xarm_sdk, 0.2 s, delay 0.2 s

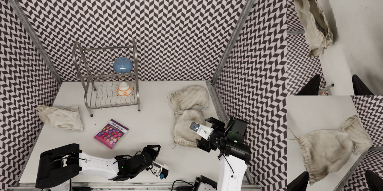R 227 -322 213, 68 20 -70, 70 -45 55, 95. L 181 -114 84, 62 -62 -49, -38 30 -87, 51. Camera -112 -52 889, 63 0 -78, -1 -100 -1
right.set_servo_cartesian([227.0, -322.3, 213.1, 141.9, -26.9, 76.7])
right.set_gripper_position(850)
left.set_servo_cartesian([181.2, -113.7, 84.3, -119.1, -2.9, -133.4])
left.set_gripper_position(453)

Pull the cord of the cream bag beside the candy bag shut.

right.set_servo_cartesian([227.0, -322.2, 213.1, 141.9, -26.9, 76.7])
left.set_servo_cartesian([171.6, -138.4, 92.2, -116.4, 1.0, -139.0])
left.set_gripper_position(450)
